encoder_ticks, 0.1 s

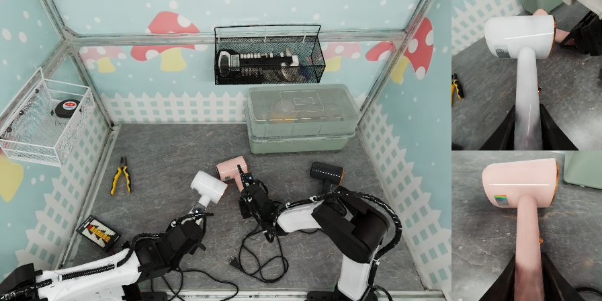R joints 45 107 44 19 19 16, 344 -44 29, 71 23 -66, 33 -94 2, 32. L joints -58 56 21 -13 -34 -8, 215 142 101, 76 -17 -63, -43 -86 -29, 32. Camera -121 32 893, 62 0 -78, 0 -100 0
2564,3263,2547,2265,2264,2233,32,1392,2682,2292,1903,1663,1952,32

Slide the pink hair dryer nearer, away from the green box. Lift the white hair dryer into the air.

2625,3234,2561,2200,2425,2390,0,1345,2672,2341,1840,1564,1917,1
